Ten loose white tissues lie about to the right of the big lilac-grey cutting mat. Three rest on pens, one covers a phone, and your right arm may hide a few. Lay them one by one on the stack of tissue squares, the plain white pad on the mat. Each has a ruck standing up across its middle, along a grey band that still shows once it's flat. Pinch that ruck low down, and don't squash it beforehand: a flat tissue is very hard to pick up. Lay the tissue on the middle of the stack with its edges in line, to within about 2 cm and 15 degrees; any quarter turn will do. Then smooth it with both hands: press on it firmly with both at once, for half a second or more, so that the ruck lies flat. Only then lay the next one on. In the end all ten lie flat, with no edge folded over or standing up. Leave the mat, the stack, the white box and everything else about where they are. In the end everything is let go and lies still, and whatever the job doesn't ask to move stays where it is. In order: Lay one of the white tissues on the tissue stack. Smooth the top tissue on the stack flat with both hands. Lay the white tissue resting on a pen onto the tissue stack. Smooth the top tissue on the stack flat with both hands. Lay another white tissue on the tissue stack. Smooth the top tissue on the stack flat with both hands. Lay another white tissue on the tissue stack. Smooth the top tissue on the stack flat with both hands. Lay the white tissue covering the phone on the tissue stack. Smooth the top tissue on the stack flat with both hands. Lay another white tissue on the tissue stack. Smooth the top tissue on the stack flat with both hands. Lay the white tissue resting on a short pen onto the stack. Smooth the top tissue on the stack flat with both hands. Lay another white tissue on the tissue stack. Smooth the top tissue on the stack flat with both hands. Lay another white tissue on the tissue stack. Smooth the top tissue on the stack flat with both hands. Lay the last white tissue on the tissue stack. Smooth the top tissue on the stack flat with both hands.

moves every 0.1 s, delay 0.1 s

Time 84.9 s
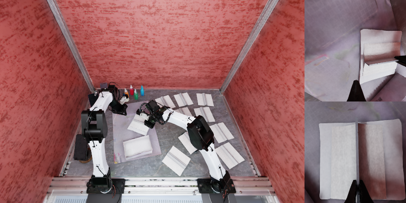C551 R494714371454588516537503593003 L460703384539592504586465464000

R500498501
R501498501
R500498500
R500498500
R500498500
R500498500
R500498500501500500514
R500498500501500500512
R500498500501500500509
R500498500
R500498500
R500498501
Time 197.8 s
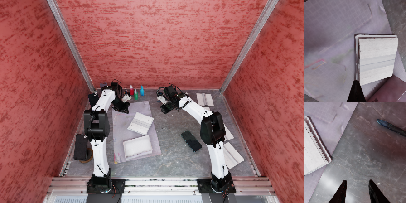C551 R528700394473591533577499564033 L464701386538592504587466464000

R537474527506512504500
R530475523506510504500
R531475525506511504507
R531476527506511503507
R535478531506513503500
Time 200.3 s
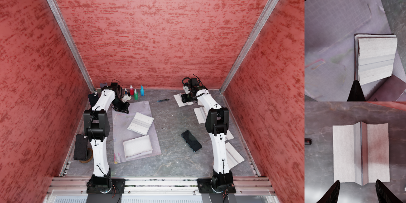C551 R573708424490590543597499525053 L464701386539592503586465464000

R507485508505500502500
R504484507505499502500
R504483507505499502500
R504484507505499502500
R504484507505500502500
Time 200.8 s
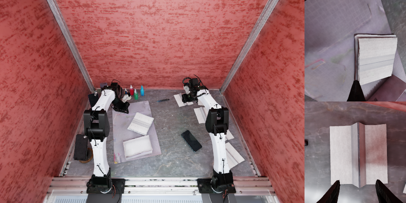C551 R574709425490590543597499525053 L464701386539592503586465464000

R504484506504500502500
R502485505504500501500
R500486503503500501500
R498489502
R498489501
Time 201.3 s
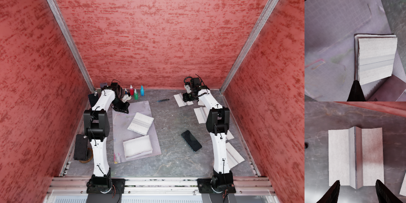C551 R575707426489589545597500525053 L464701386539592503586465464000

R499490501
R499492500
R499493499
R499494499
R499495499
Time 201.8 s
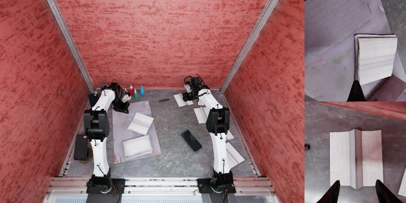C551 R575706427488588546597500525053 L464701386539592503586465464000

R499499498
R500502498
R500503498
R500504498
R500503498
R500503498
R500503498
R500503499
R500503499
R500503499
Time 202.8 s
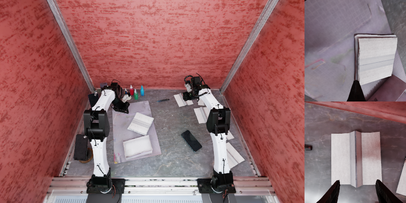C551 R575704427488588547597500525053 L464701386539592503586465464000

R500502500
R500502500
R499513499500499499500
R498521498
R499522498
R499518502
R497510508505499500500
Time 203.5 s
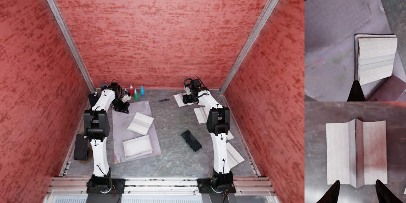C551 R576711424489590543597500525054 L464701386539592503586465464000

R497510508505499500500
R497509506504499500500
R497508506503499500500
R496508506503499500500
R496510506
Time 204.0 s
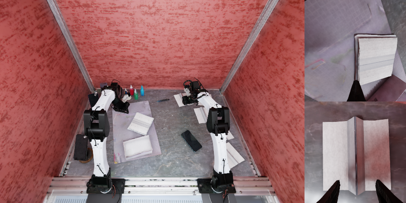C551 R576714425488589545597500525054 L464701386539592503586465464000

R496514505
R497517503
R497517502
R498518501
R498516501
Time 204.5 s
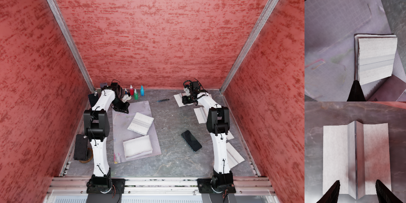C551 R575714426488587547597500525054 L464701386539592503586465464000

R498515501
R498516500
R498516500
R498515500
R498513500
